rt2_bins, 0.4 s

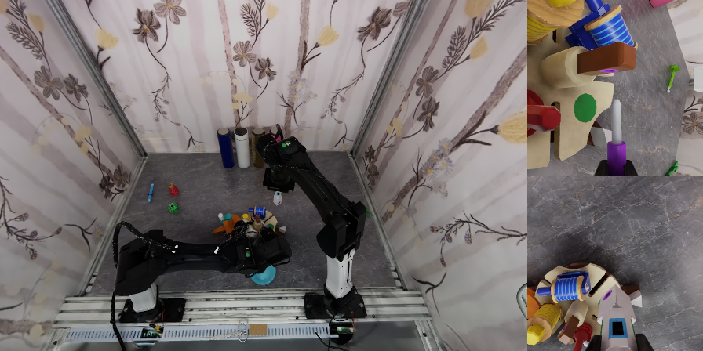R 335 -125 228, 21 -4 -98, -20 -98 0, 22. L 223 -89 122, 80 -23 -56, 39 -50 77, 10. Camera -141 -59 877, 64 -1 -77, -2 -100 0

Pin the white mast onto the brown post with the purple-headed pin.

0 113 158 131 129 124 137 255 128 128 128 128 128 128 255
